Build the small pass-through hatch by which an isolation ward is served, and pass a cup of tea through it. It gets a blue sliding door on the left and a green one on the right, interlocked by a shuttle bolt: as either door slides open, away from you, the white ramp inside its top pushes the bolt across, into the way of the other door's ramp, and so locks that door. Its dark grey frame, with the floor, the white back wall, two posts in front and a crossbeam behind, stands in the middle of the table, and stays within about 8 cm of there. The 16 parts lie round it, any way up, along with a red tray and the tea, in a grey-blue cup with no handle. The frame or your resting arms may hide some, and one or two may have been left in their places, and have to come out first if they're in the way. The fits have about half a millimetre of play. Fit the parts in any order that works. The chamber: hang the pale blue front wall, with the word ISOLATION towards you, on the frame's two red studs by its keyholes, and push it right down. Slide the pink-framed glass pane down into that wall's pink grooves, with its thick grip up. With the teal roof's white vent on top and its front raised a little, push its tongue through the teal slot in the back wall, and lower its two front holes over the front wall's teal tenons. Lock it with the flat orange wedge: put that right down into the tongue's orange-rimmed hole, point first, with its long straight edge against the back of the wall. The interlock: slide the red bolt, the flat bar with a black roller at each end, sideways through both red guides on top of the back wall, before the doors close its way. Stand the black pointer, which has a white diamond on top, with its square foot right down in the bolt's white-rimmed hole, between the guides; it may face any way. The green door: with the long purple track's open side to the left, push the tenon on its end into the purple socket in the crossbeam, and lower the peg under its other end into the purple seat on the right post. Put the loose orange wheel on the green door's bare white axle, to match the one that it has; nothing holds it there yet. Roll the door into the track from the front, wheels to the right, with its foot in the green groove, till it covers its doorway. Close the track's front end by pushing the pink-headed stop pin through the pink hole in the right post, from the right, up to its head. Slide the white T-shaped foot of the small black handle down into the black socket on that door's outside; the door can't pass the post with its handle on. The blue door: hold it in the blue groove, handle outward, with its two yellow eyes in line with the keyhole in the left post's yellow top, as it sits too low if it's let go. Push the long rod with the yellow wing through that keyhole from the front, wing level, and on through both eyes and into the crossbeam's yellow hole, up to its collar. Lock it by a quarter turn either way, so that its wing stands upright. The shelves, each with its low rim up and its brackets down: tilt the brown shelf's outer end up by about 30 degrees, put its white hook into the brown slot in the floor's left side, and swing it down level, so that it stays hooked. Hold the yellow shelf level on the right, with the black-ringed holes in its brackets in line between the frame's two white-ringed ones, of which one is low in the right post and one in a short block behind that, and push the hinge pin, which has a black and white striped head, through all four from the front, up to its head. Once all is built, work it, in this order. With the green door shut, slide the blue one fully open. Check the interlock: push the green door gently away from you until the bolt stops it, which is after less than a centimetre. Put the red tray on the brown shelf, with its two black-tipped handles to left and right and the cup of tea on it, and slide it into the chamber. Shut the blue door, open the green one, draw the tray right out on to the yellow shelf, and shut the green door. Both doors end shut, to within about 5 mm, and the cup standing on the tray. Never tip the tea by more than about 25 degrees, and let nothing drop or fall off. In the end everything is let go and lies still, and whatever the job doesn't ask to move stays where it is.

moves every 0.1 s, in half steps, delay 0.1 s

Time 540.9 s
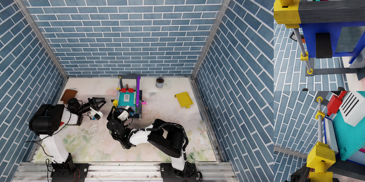C551 R466678361471513595539592499026 L443687380590502544497600501035

R504498498501498546500
R504498498500498548500
R504498498499498547500
R503498497501498546500
